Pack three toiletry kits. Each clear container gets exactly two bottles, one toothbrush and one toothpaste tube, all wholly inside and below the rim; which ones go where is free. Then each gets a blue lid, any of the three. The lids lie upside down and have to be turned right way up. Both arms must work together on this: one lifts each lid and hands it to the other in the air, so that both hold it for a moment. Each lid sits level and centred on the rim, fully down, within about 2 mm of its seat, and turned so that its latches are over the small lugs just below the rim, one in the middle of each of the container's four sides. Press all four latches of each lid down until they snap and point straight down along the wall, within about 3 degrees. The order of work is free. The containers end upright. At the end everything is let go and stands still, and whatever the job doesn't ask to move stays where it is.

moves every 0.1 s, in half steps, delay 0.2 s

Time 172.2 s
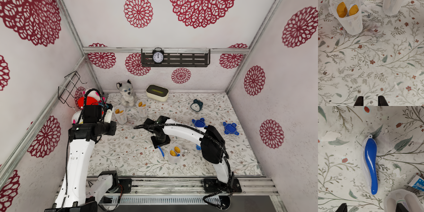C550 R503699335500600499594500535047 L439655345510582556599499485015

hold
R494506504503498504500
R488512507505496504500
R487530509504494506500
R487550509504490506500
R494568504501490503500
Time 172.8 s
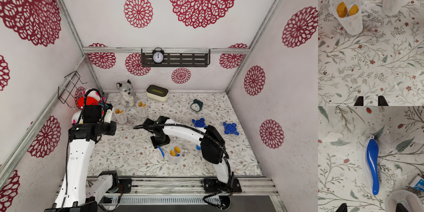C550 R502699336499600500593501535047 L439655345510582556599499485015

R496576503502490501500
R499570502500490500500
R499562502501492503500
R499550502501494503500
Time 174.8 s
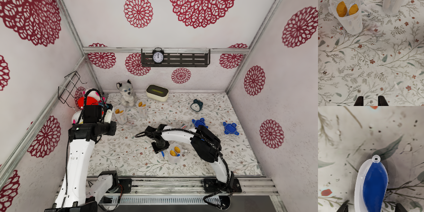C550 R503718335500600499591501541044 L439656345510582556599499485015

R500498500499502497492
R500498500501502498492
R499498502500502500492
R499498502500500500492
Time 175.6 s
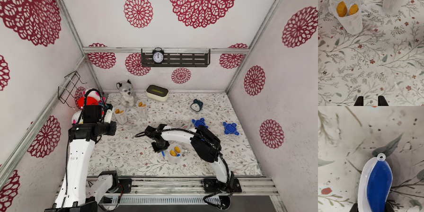C550 R503717335500600498591500541023 L439656345510582556599499485015

R500500500500500500495
R500500500500500500506
hold
hold
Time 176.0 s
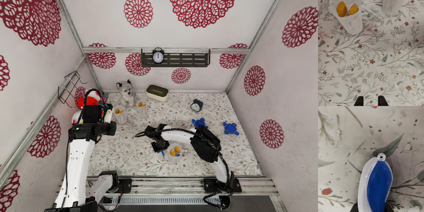C550 R503717335500600498591500541023 L439656345510582556599499485015

hold
R504494497 L500500500500500500531
R508486497497500496500 L500500500500500500531
R503470499497498501500 L500500500500500500516
R496456503497496505500
R481448513499494515500
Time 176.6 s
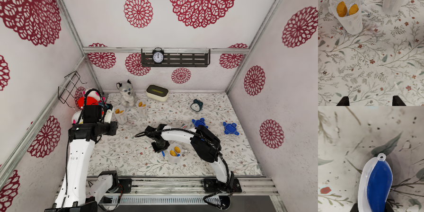C550 R504717335501600498591500541023 L439656345510582556599499485045

R469442519501488522500
R455440530504484535500 L502500501498502499500
R446438539504480544500 L504500500498504499500
R431422554510468560500 L522498501498520499500
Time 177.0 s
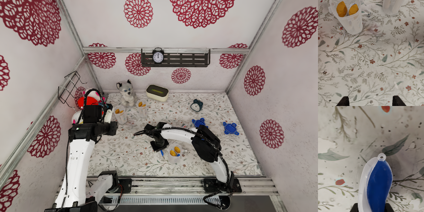C550 R501713335497600496590504544023 L439656345510582556599499485045

R413404567515458576500 L539492505497534496500
R407364585530442596500 L574478513499564493500
R408332596541430610500 L604462518501586489500
R444302591561422615500 L635442524509610482500
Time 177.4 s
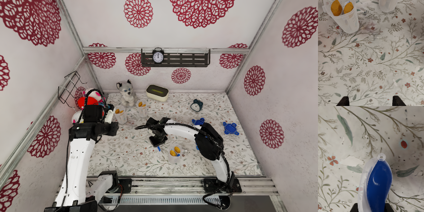C550 R494708342476597494581524554023 L441656344514584553597498478045

R476286575576418615500 L654434521511624476500
R522286537588422605500 L663430515517630468500
R548280511599426600500 L666422505524630463500
R564306481596438583500 L661422496527622457500
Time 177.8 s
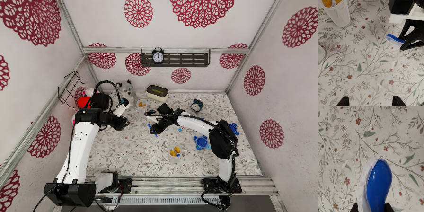C550 R491686356434575499544541580022 L459650350543582538574492434045

R569328466591450569500 L654424493528614454500
R555376464570466548500 L630434492523594456500
R541414469551476533500 L608444491520576458500
R522448482532486522500 L573460490513552468500
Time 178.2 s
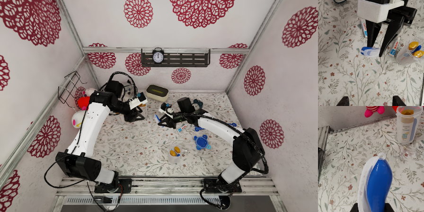C550 R503663356411546503512517598022 L482641354570570513524494403045

R511470490520492514500 L550472493507532477500
R507476494515496511500 L528478491503520484500
R504472495514496509500 L519482493499512488500
R504470495514496509500 L514484493498508490500
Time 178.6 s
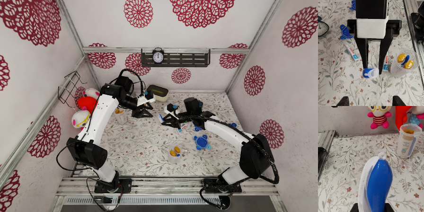C550 R506658353408539503506507600022 L492637354579562499500499400045

R504468495514496509500 L512486493498508490500
R504470495513498510500 L512488493497508492500
R504472497511498510500 L512488493497506492500
R503480499508498506500 L510490493497506492500
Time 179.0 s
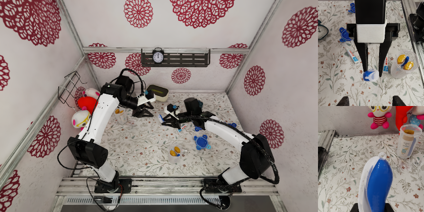C550 R507658353408539503505506600022 L493636354580561498498500400045

R502490501 L504494495498504495500
L503496499
hold
hold
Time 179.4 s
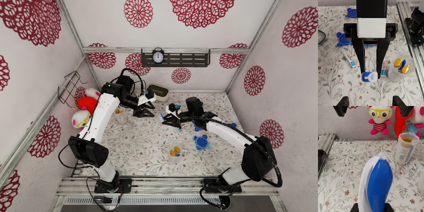C550 R507655353407535503504501600022 L495635353582558495494499400045

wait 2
L503502504
L507504508500496500500
L517510510
L527516513
L537524511496496498500
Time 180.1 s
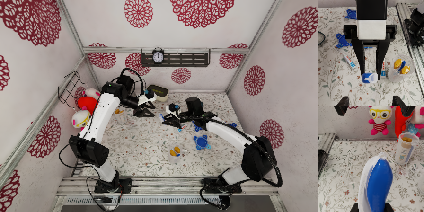C550 R507655352407535503504501600023 L495635354582557494494499400045

L540530510
L538530509496496500500
L532524506497498501500
L522518504
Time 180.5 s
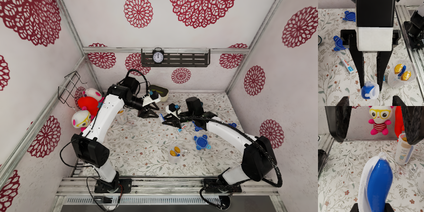C550 R507655352407535503504501600023 L501638354583556492493496400045

L514522502498498504500
L507520503
L502514505
L501512507
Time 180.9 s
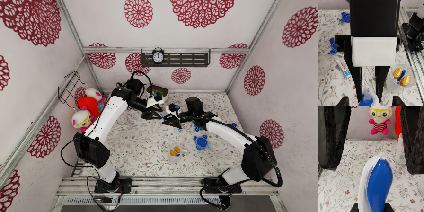C550 R507655352407536503504501600023 L505640353583555490491495401045

L499514506
L499514506
L499514506
L499512506
L498506504
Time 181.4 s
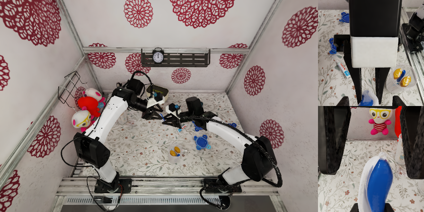C550 R507655352407535503504501600023 L505640353583555490492495401045

hold
hold
hold
hold
